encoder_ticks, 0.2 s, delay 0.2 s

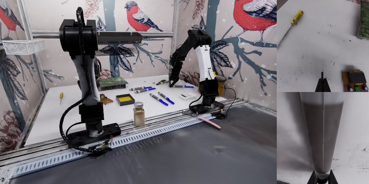R joints -10 118 80 -48 -13 108, 390 -335 17, 11 22 -97, -89 46 1, 18. L joints -9 72 27 3 -16 -21, 333 300 95, 75 17 -64, 30 -95 9, 3. Camera -511 336 390, 85 -37 -37, -40 -92 0
1933,3392,2957,1496,1900,3275,18,1948,2866,2359,2086,1860,1804,3

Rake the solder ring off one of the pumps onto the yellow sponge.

1919,3382,2945,1498,1917,3259,12,1948,2866,2359,2086,1860,1804,0
